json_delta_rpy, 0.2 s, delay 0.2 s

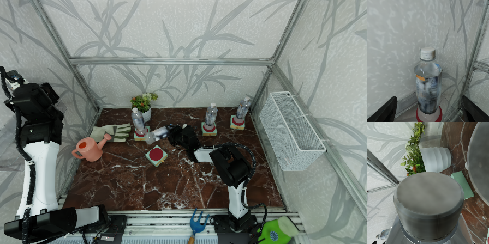R 437 29 148, 67 72 -18, -27 1 -96, 52. L 335 494 510, 62 79 -1, 79 -62 -1, 84. Camera -114 -55 896, 63 -1 -77, 0 -100 1

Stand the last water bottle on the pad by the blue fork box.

{"right": {"position": {"x": -0.3, "y": -0.5, "z": -0.3}, "rotation": {"roll": -0.2, "pitch": 0.1, "yaw": 0.0}, "grip": 0.12}, "left": {"grip": 0.89}}
